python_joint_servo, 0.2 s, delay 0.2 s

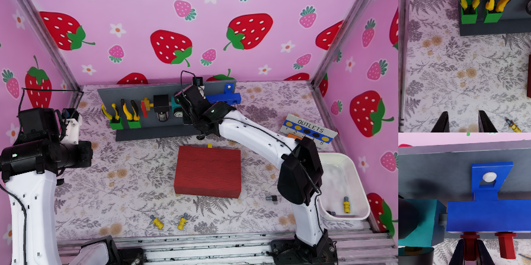R joints 45 119 107 -38 29 31, 452 18 195, 76 6 -65, 4 -100 -4, 14. L joints 14 64 76 -72 7 12, 252 344 263, 49 0 -87, -1 -100 -1, 30. Camera -90 42 874, 55 -4 -84, -5 -100 1
right.servo_j([0.781, 2.082, 1.873, -0.655, 0.512, 0.545])
right.gripper.move(0.014)
left.servo_j([0.237, 1.116, 1.335, -1.254, 0.120, 0.214])
left.gripper.move(0.030)

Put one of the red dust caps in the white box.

right.servo_j([0.820, 2.022, 1.822, -0.738, 0.525, 0.575])
right.gripper.move(0.007)
